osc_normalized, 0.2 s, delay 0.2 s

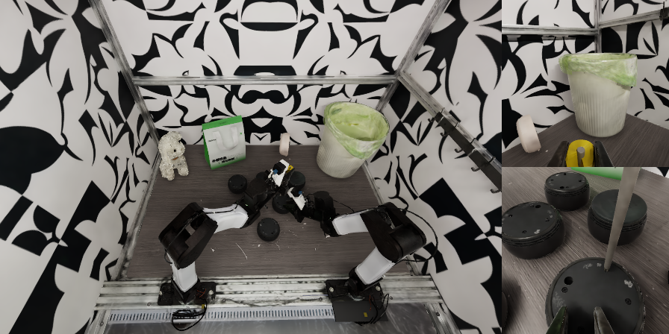R 332 -94 56, 55 69 -48, 78 -63 0, 22. L 365 -72 270, 69 -71 12, -71 -70 -6, 22. Camera -129 98 898, 63 -3 -78, -2 -100 2

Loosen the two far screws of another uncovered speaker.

[0.000, 0.000, -0.003, -0.008, 0.000, 0.001, 0.54, 0.003, 0.000, -0.006, 0.000, 0.000, 0.000, 1.00]
